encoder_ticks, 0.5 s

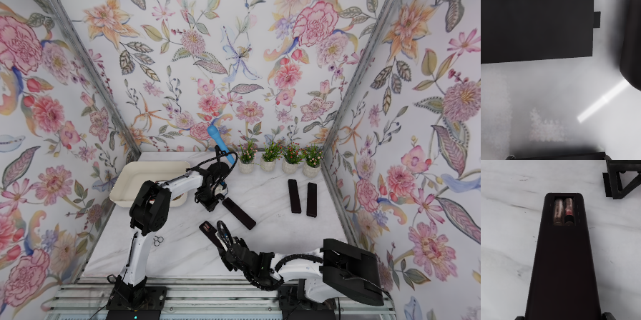R joints 72 78 23 19 22 16, 164 -3 79, 59 58 -56, 71 -71 1, 47. L joints -30 130 100 -59 1 16, 376 90 15, -1 -1 -100, -72 -70 1, 53. Camera -112 -68 870, 68 0 -73, 0 -100 0
2864,2938,2306,2262,2303,2225,47,1712,3530,3180,1377,2058,2233,53

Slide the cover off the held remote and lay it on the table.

2863,2937,2309,2264,2305,2228,2,1712,3530,3185,1357,2073,2234,48
